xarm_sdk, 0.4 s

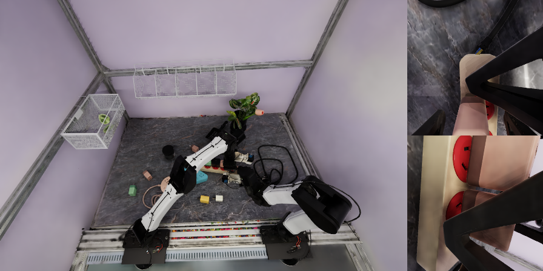R 309 -157 53, 86 9 -50, 50 7 87, 0. L 324 -117 57, -5 -24 -97, -98 20 1, 63. Camera -111 26 876, 62 1 -78, -3 -100 -3
right.set_servo_cartesian([308.5, -157.0, 53.3, 120.1, 0.7, 96.3])
right.set_gripper_position(0)
left.set_servo_cartesian([323.9, -116.7, 56.7, 179.6, -14.1, -101.4])
left.set_gripper_position(570)

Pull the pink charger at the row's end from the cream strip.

right.set_servo_cartesian([298.4, -160.8, 35.7, 123.1, 1.7, 97.5])
left.set_servo_cartesian([324.6, -118.4, 53.7, 180.3, -14.9, -101.1])
left.set_gripper_position(575)
